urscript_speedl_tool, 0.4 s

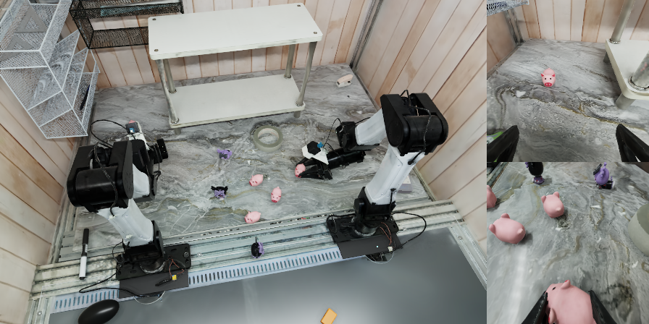R 196 812 545, -87 49 -4, -6 -2 100, 38. L -322 750 609, -25 31 92, 96 -4 28, 93. Camera 831, 0 81 58, 100 0 0

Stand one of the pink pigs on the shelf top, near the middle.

speedl(in_tool([0.088, 0.010, -0.051, -0.26, -0.01, -0.34]), a=5) # right
rq_move(207) # right
speedl(in_tool([0.012, -0.015, 0.067, 0.03, -0.55, 0.02]), a=5) # left
rq_move(0) # left
